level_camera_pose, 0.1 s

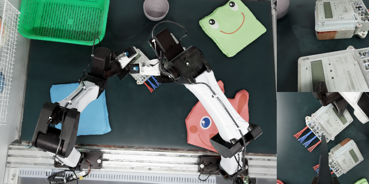R 73 726 184, -19 96 19, -6 -21 98, 18. L -27 877 255, 69 56 46, 54 2 -84, 0. Camera 940, 0 99 13, 100 0 0
R518682296481596519494479598018 L493719314569556546554502416000

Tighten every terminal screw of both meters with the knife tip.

R518683297482597519492479598000 L493721313568559544554500416000
